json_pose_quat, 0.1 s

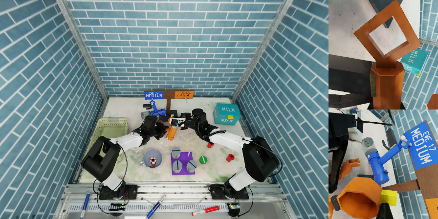R 380 -13 199, 61 71 -35, 63 -16 76, 0. L 345 37 121, 50 -66 -56, 45 -35 82, 23. Camera -128 61 883, 64 -1 -77, 0 -100 1
{"right": {"position": [0.380, -0.013, 0.199], "rotation": [0.025, 0.508, 0.646, 0.570], "gripper": 0.000}, "left": {"position": [0.345, 0.037, 0.121], "rotation": [0.456, 0.813, 0.343, 0.116], "gripper": 0.023}}

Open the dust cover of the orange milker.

{"right": {"position": [0.369, -0.020, 0.214], "rotation": [0.023, 0.503, 0.646, 0.574]}, "left": {"position": [0.346, 0.035, 0.124], "rotation": [0.461, 0.813, 0.336, 0.115], "gripper": 0.000}}
